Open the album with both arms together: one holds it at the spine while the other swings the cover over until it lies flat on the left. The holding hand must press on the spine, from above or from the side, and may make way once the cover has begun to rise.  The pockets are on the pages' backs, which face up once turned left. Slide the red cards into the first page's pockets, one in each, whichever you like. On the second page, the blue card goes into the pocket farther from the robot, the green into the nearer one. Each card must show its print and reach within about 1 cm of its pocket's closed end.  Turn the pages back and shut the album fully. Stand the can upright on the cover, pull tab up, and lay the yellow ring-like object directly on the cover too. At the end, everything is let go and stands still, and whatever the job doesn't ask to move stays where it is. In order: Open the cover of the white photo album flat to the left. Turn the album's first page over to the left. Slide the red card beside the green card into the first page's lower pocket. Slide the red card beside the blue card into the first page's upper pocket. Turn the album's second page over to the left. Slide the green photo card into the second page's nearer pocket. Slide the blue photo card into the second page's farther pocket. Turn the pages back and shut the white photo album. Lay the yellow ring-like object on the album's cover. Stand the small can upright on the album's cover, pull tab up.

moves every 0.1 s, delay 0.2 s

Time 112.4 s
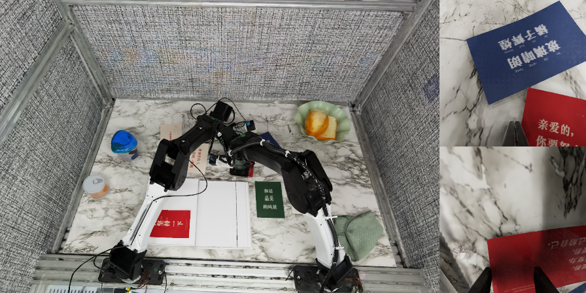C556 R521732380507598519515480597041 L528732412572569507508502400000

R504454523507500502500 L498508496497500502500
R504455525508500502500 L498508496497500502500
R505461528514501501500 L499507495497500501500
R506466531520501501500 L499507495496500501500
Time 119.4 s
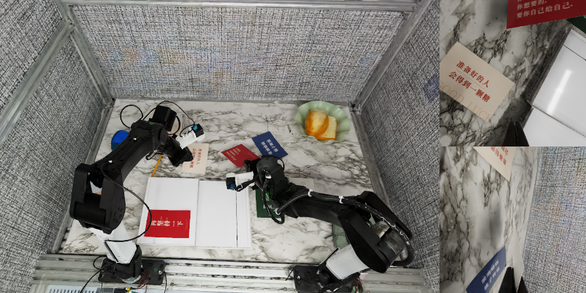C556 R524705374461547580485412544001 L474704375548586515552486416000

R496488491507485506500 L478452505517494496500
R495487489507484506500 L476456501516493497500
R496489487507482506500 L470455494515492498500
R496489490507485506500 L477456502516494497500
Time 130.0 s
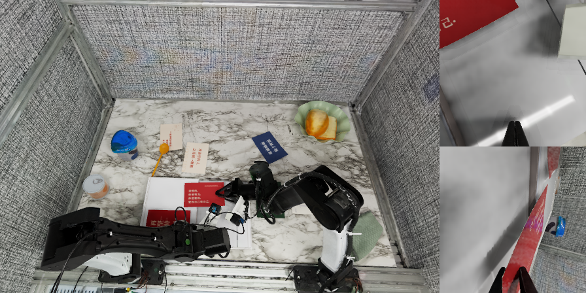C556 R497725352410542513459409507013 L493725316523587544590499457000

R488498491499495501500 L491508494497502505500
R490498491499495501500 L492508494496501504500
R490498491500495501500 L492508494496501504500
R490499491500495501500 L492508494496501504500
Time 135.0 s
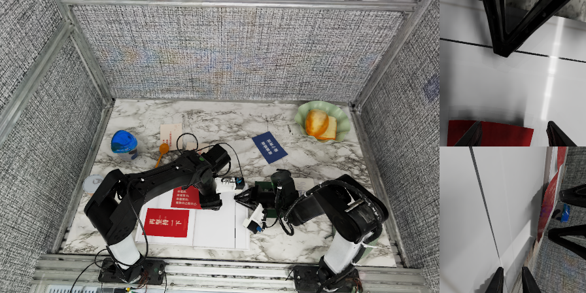C556 R515725348413544522458410511018 L497719344524597495509493401061

R510509509499507495500 L516504516508506492500
R510509509499507495500 L516509517508503492500
R510509509498507495500 L517509519509502491500
R509509509498507495500 L519501521510501491500
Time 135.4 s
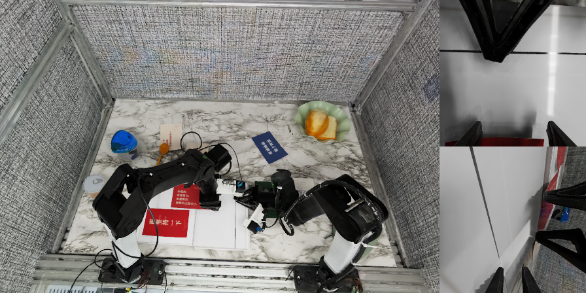C556 R515725348413544522458410511018 L497724344522597491499491400061

R509509508499507496500 L517499520509501492500
R509509508499507496500 L514498518508501494500
R509509509499507496500 L512498516507501495500
R509509509498507495500 L506498515506500498500
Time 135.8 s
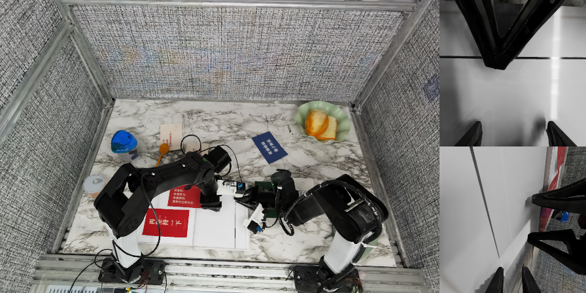C556 R515725348413543522458410510018 L499725345526596493498494400061

R509509509498507495500 L501497515506500500500
R509509508498507495500 L494497514506500504500
R509509508498507495500 L487497514506500507500
R509509509498507495500 L482496514506500507500
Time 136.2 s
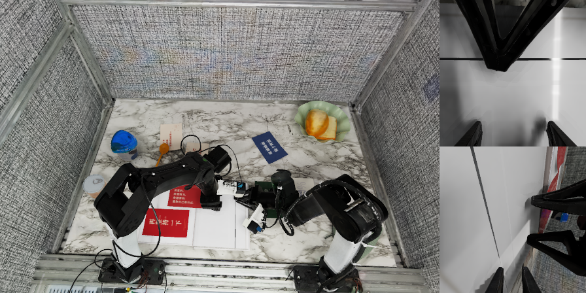C556 R515725348413543522458410510018 L499725345526596493497494400061

R509509509498507495500 L476496514505499507500
R509509508498507495500 L472495512505498506500
R509509508498507495500 L470495509504498505500
R509509508498507495500 L472495506504499504500
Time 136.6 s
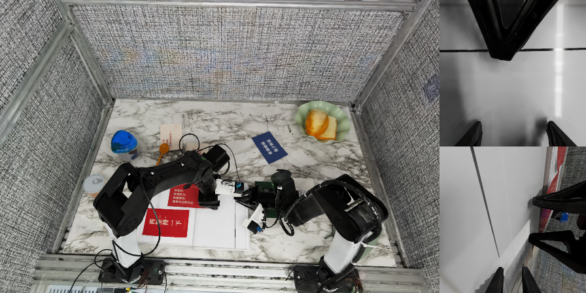C556 R515725348413543522458410510018 L496725347524597495495496400061

R509509508498507495500 L475494505503499504500
R509509508498507495500 L479494504503499503500
R509509509498507495500 L482494504503499503500
R509509508498507495500 L484493504503499503500
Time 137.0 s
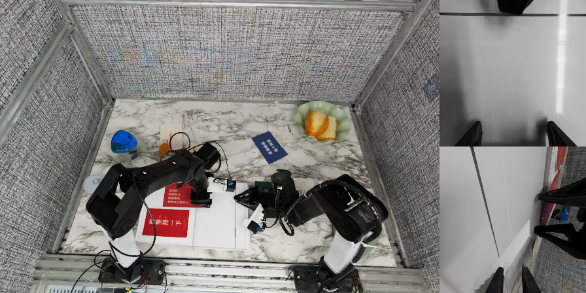C556 R515725348413543522458410510018 L489725348522597496497497400061

R509509508498507495500 L486492504503499503500
R509509508498507495500 L487491504503499502500
R509509508498507495500 L487490504503499502500
R509509508498507495500 L488490504503499502500
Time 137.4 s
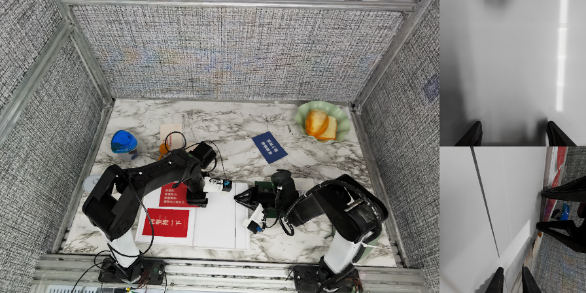C556 R515725348413543522458410510018 L486725348522598496497497400061

R509509508498507495500 L489490504503500501500
R509509508498507495500 L488490505504500501500
R509509508498507495500 L488490505504499501500
R509509508498507495500 L488490505504499501500
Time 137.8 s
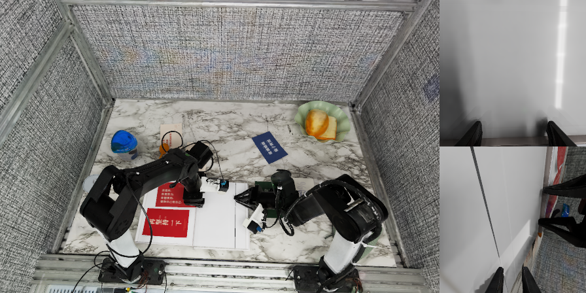C556 R515725348413543522458410510018 L483725348520598495497496400061

R509509508498507495500 L487490505504499501500
R509509508498507495500 L484489505503498501500
R509509508498507495500 L482489505503498502500
R509509508498507495500 L479490505503497503500
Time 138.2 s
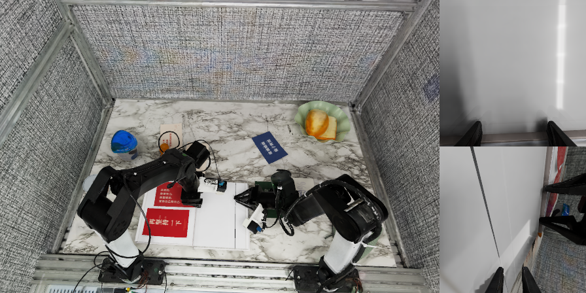C556 R515725348413543522458410510018 L482725348522597495494496400061

R509509508498506495500 L477491505504497504500
R509509507498506496500 L477490505504496505500
R509509506498506496500 L479489505504497506500
R508509505497505496500 L482484505503497507500
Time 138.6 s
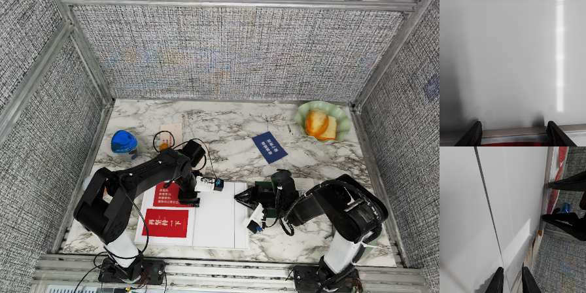C556 R515725349413544523458410510018 L480723348526596495494496400061

R507508504497505496500 L484480505503497507500
R507508503497505496500 L485477506503496507500
R507509503497504496500 L488476507504496506500
R507508503497504496500 L494475509505497503500
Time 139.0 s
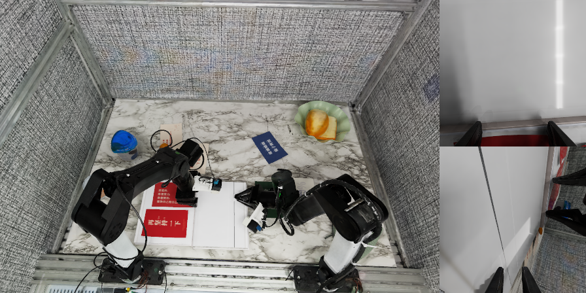C556 R516725349413544524458410511018 L478722347523597493494495400061

R507508503497504496500 L500473512507498500500
R507508503497504496500 L504471515508498498500
R507508503497504496500 L507469517510498497500
R507508503497504496500 L508471518510498496500
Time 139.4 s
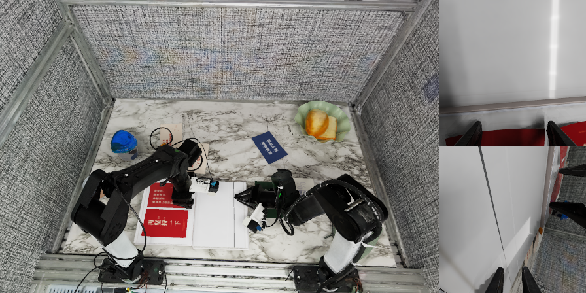C556 R516725349413544524458410511018 L474721345516598490495490401061

R507508503497504496500 L508474518510498496500
R507508503497504496500 L508476518510498496500
R507508503497504496500 L509477519510498496500
R506508503497504496500 L509477519511498495500
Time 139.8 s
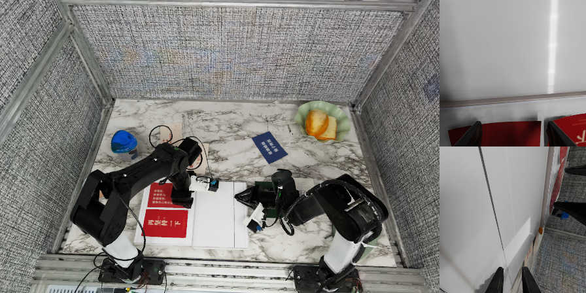C556 R516725349413544524458410511018 L474719345515598489496490401061

R507508503497504496500 L509478520511498495500
R507508503497504496500 L508481517510498496500
R507508503497504496500 L506488512507499497500
R507508503497504496500 L503496507503499499500
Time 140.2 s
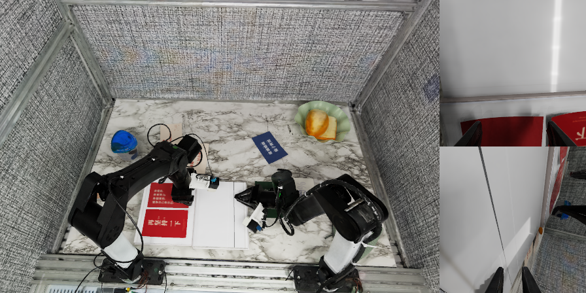C556 R516725349413544524458410511018 L475715348518598495497496400061

R507508503497504496500 L501500503
R507508503497504496500
R507508503497504496500
R507508503497504496500
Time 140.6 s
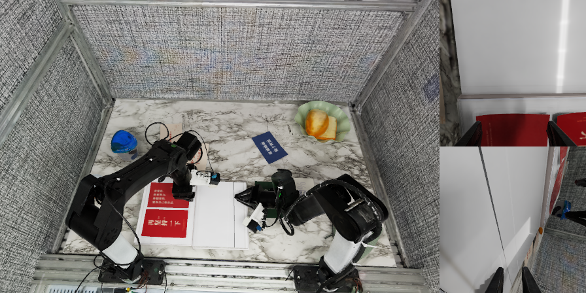C556 R516725349413544524458410511018 L476714349519598498498498400061

R507508503497504496500
R507509503497504496500
R507503503491509494482 L489492500500501499489
R507497503485514492482 L478484499500501499489
R505487504482517492493 L467480496500501498493
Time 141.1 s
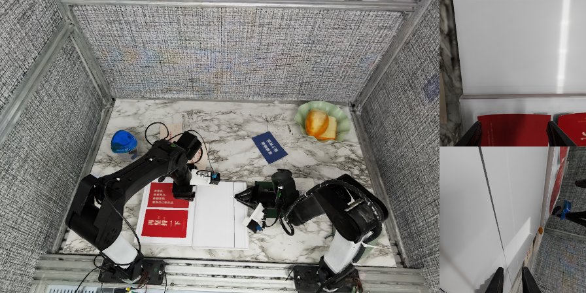C556 R516726349415546525456411514007 L476713350520598499498499400057

R501479504481518493500 L463479490500502497500
R496474502481517495500 L462486483498504497500
R494470502482516497500 L462494478497506497500
R492466502484516500500 L462501474495507497500
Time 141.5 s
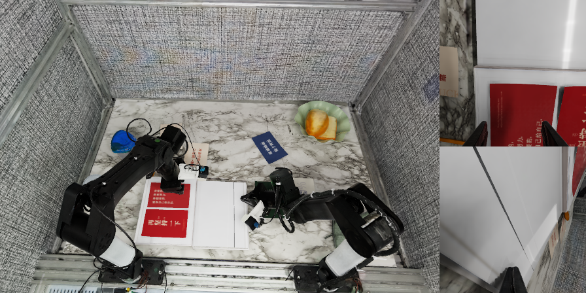C556 R521727349428564529450424542000 L464706352521598504503503400050

R491461502485516501500 L463504472494507497500
R490459502487516503500 L465503472495507496500
R489458502488516504500 L466502473496507496500
R490461501488515505500 L466502473496507495500
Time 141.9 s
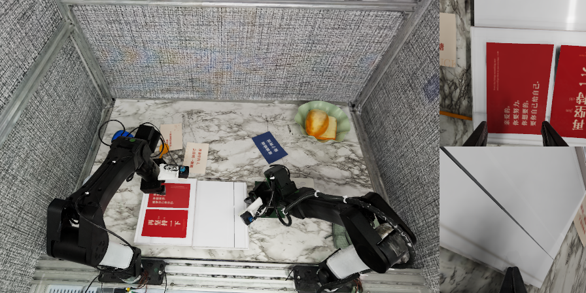C556 R525726347442577525453443567000 L450705350522597503503503400050

R489463500488515505500 L467502473496508495500
R489463500488515505500 L468503473496508495500
R489463499489515506500 L470503472496509494500
R490464499489516506500 L474509474496509494500
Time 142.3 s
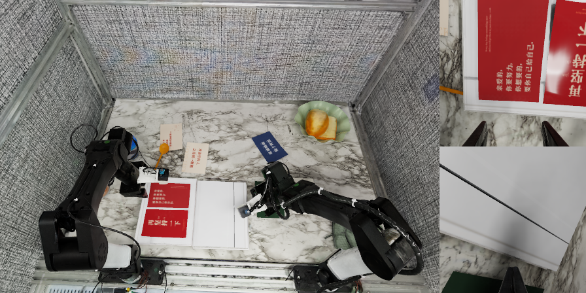C556 R528724344452585520461459583000 L437705347523597504504503400050

R491467497489516506500 L479515475496508494500
R490468498489516506500 L490524480496508494500
R489469498490516507500 L499531484496507494500
R488471500490516507500 L504535490497507495500
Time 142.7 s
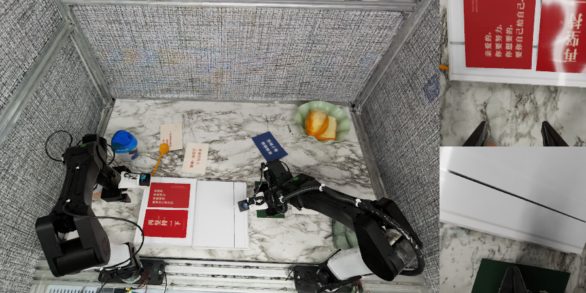C556 R532723340462592511476479595000 L425706343524597503503503400050

R487474501489516506500 L505535493498505495500
R487480502490515507500 L507529496499504496500
R487487501491514507500 L508523496500503496500
R483497504496510509500 L509517496500502496500
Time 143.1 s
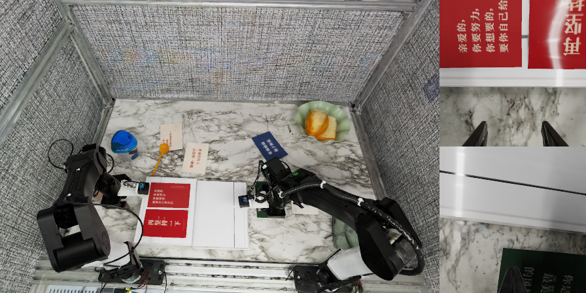C556 R535722336469595502492496600000 L424715340526597499499499400050

R478501508501506511500 L509514495499502496500
R475504511504502513500 L510512494498502496500
R472502514506500514500 L510511493497502495500
R469497518508500515500 L511510492497502495500
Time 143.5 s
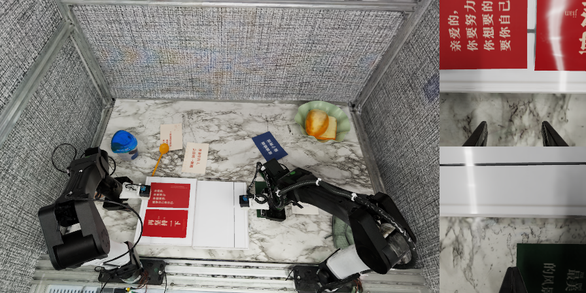C556 R539727331475597493504508600000 L424719341525597502499502400050

R467493520509499516500 L512510491496501495500
R467491519509499516500 L512510490496501495500
R467491518509498516500 L512511490496501495500
R466491517509498515500 L512511490496501495500
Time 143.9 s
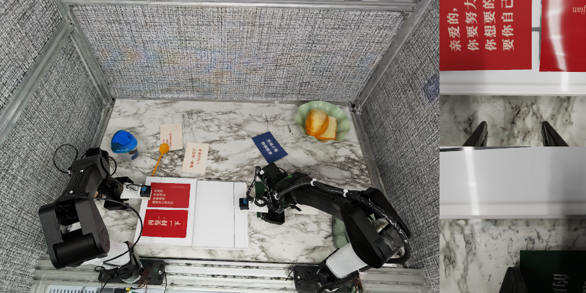C556 R538731332475597493505508600000 L424721342525597502498503400050

R466491516508498515500 L513511490496501495500
R466490516508498515500 L512510490496501495500
R468488516508498515500 L511508490496500495500
R469488515508497514500 L511507490496500495500
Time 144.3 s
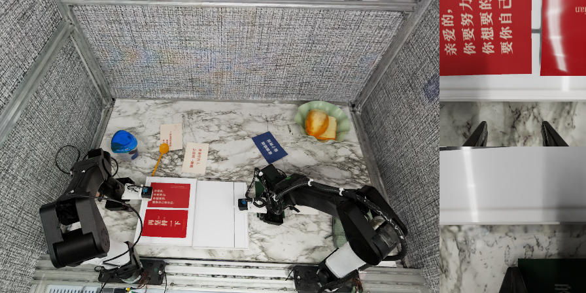C556 R538733332475597494506508600000 L424722342525597502497503400050

R469488515508497514500 L511507489496500495500
R469489515508497514500 L511507489495500495500
R470488515508497514500 L511506489495500495500
R470488515508497514500 L509504491496500495500
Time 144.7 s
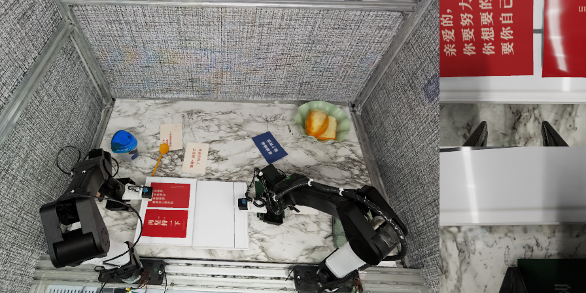C556 R538733332475597494506508599000 L425723342525597502497503400050

R470488515508497514500 L506502493497500497500
R470488514508497514500 L504501494498500498500
R472489513507497513500 L502501496
R475489512506498512500 L501500498
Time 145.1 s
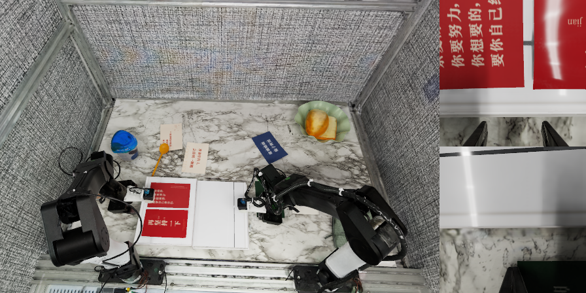C556 R536733333473596496506506600000 L427724340529596499497500400050

R478489511505498511500
R484490510504499509500
R489492508503500506500
R493493506503500504500
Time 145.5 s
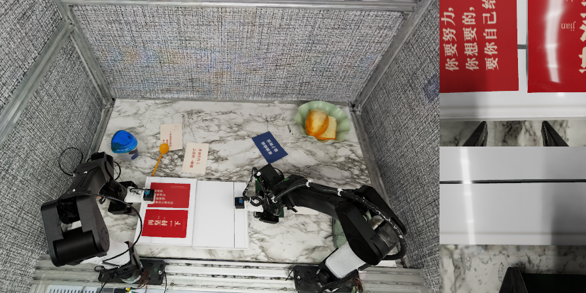C556 R532732334466594498504504600000 L427724339529596498497499400050

R496494505
R498495504
R499496503
R499496502
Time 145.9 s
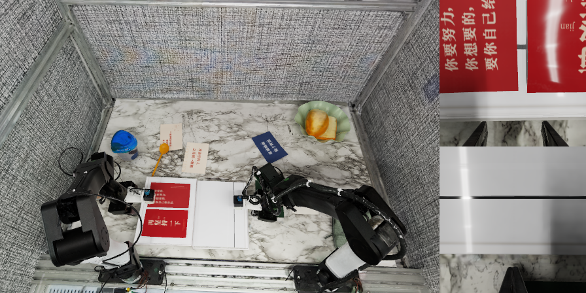C556 R530732335464593499503502600000 L427724339529596498497499400050

R500496502
R500497502
R500499502
hold
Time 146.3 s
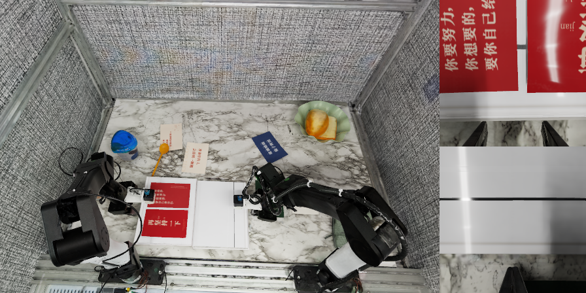C556 R530731336463593500503502600000 L427724339529596498497499400050

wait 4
R501502500 L501501501
R501502500 L503502501
R501503500 L507501501
R501504500 L510501500
R497504499 L512501500
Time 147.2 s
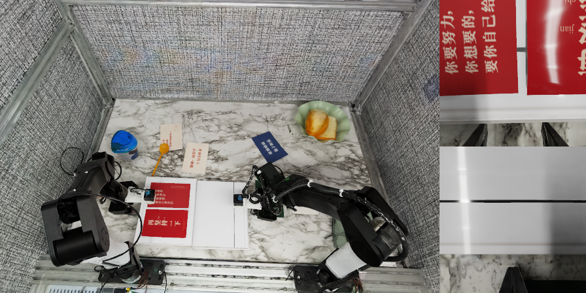C556 R530730336463593500503501600000 L428724339529596498497499400050

R494504499 L512501500
R490503500 L508501499
R489504500 L506501498
R489503501 L503502497
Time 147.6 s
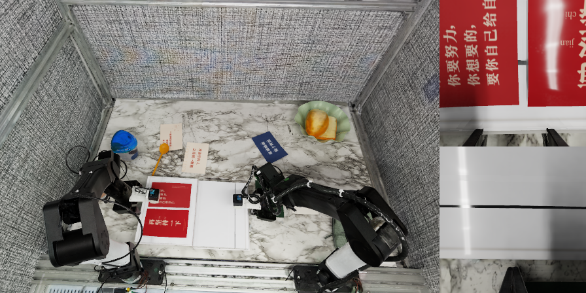C556 R529730336462593500503501600000 L431724339528596498496499400050

R491503500 L502502498
R492503500 L502502498
R492503501 L502502497
R493502501 L502501498
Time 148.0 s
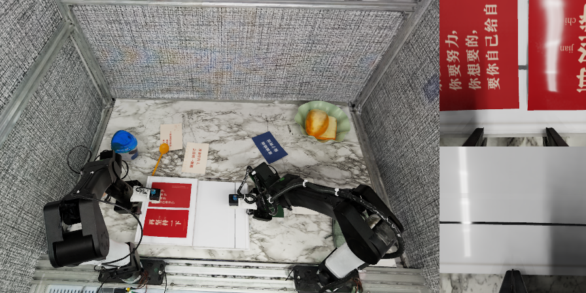C556 R526730336463593500503501600000 L432724339528596498497499400050

R492501500 L502501498
R492500500 L502501498
R492500500 L502501498
R492496500 L502500498
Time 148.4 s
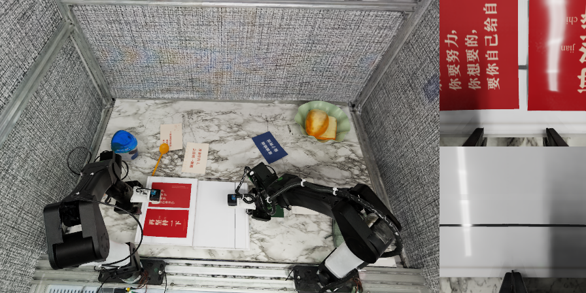C556 R526730336465594500504501600000 L432724339528596499497500400050

R492492500 L502500498
R491485500500498504500 L502500499
R490479500500498506500 L502499499
R487470500500498513500 L502499499
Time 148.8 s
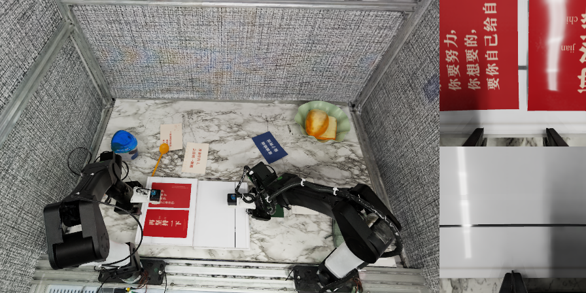C556 R526730336466594500505502600000 L432724339528596499497500400050

R484462500501498519500 L502499499
R479455499501498525500 L502499499
R474452499500497529500 L502499499
R467452498500496530500 L502499499
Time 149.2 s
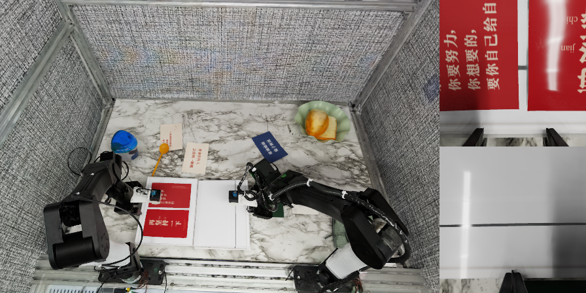C556 R526722337459591501507501600000 L432724339528596499498500400050

R462452496500496530500
R468462496499497523500
R475470497499498516500 L497490500498496496500
R478477497499498510500 L493480500496490492500
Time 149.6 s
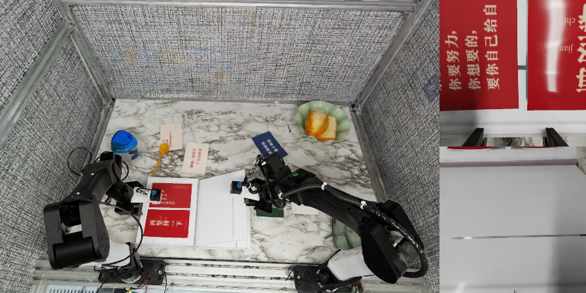C556 R519711337440580502505501600000 L432724339530595499498499400050

R479478498500498507500 L492471502494486488500
R479478498501498506500 L491468504494483487500
R481481498500499505500 L497469503493483487500
R483484498499499504500 L502470500492483487500
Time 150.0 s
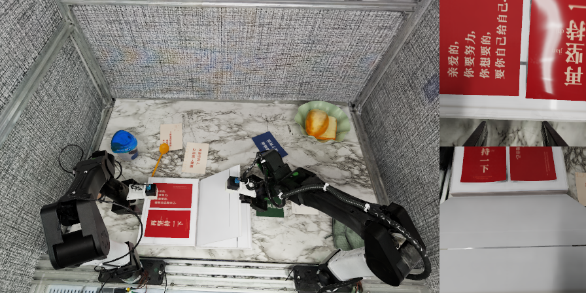C556 R513704337433574502504501600000 L432718338539592498508494400050

R484486498499500503500 L509471500492483487500
R483488498 L512471501492482486500
R483491497 L515472502492481486500
R484493499498500501500 L515471503493481487500
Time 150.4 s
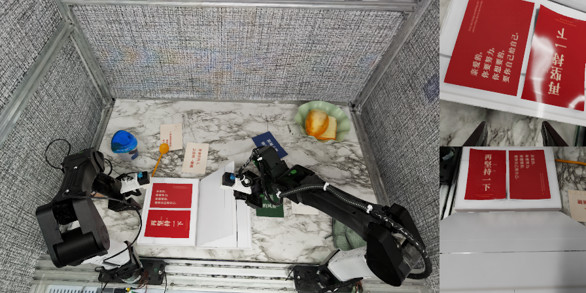C556 R508698338430571503504499600000 L434709338553585499523484404050

R484494500 L517472504493480487500
R484494500498501501500 L518472504494480488500
R483494500 L520476504494480488500
R483495500499501501500 L521479503494480487500
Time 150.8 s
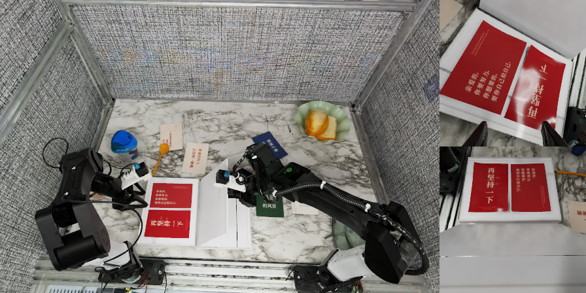C556 R503694337428570501503501600000 L442701338567574503538468413050

R482495501 L524485501493481486500
R482496501500501502500 L526488500492480486500
R482496502 L524491502494481487500
R483497503 L520492506496483490500
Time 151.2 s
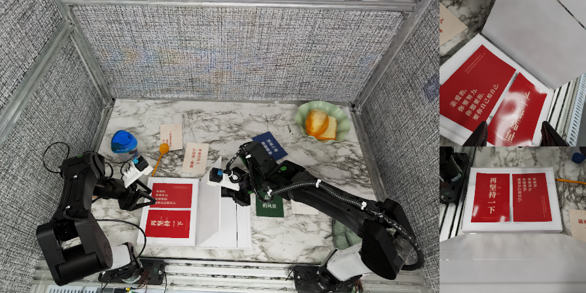C556 R498692337427569501502502600000 L450695336576564510548454425050

R483496504 L515494509497485492500
R487497504 L507496511499489496500
R489498504501501502500 L505498511500490497500
R490498504 L503498511501491498500
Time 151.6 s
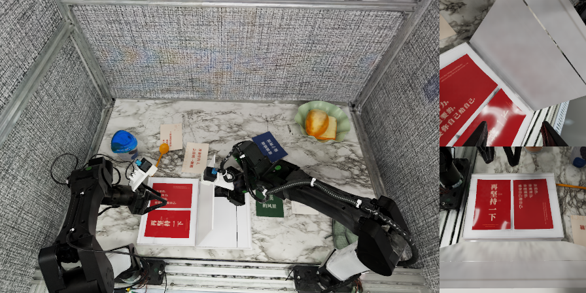C556 R495691336427569500503502600000 L457693334581556516552444435050

R489498504 L504499510502492498500
R488497504502501503500 L504498511503493499500
R488498503502501503500 L503498511503493499500
R488498504502501502500 L503498511503493499500
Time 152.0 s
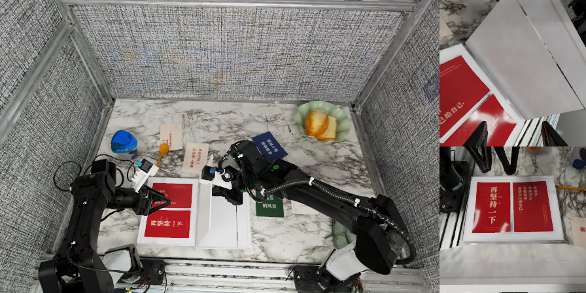C556 R493691337427568500503503600000 L460692333583553519553438443050

R489499504 L501498512504493500500
R491499504 L499499512504495501500
R493500504 L496499513505497502500
R494500503 L495500513506498503500
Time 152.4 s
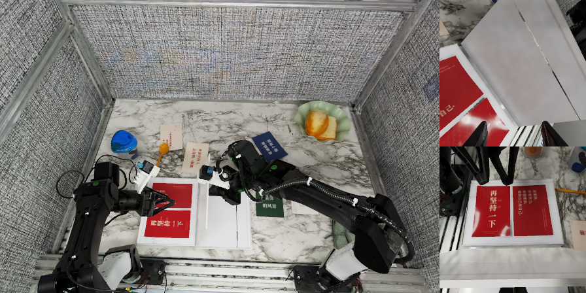C556 R492690337426568500503503600000 L463692332584550522553434447050

R494500503 L495500512506499504500
R494500503 L495500511506499504500
R495500503 L495500510506499504500
R496499503 L496501508505499504500
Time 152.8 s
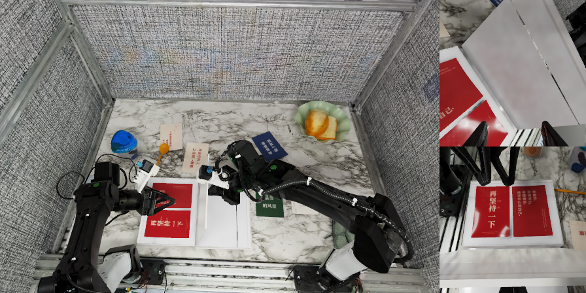C556 R491690337426568501504503600000 L463691333584549523553433448050

R498498502 L496501505503499504500
R499498501 L497502503502499503500
L498501501
hold
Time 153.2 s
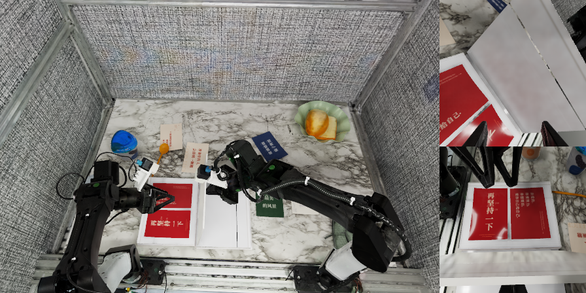C556 R490690338426567502504501600000 L462691335583550526555437445050

hold
hold
hold
hold
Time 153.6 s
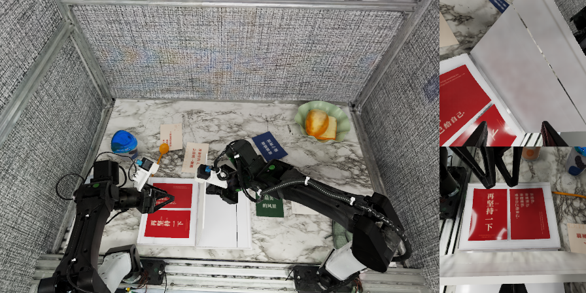C556 R490690338426567502504501600000 L462692336582551527556438445050

R485499499500499506500 L500500499499500500460
R470498499500499511500 L500500499499500500460
R472498499499499510500 L500500499499500500469
R468501499499500510500 L500500499499500500488
